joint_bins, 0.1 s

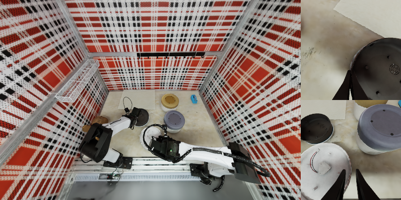R joints 80 93 62 -45 41 68, 169 -4 122, 68 6 -73, 8 -100 0, 24. L joints -19 88 42 -23 -26 -49, 316 275 46, 45 31 -84, 58 -82 1, 4. Camera -49 62 796, 64 6 -77, 8 -100 -1

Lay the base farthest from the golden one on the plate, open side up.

128 128 128 128 128 128 65 128 128 128 128 128 128 66
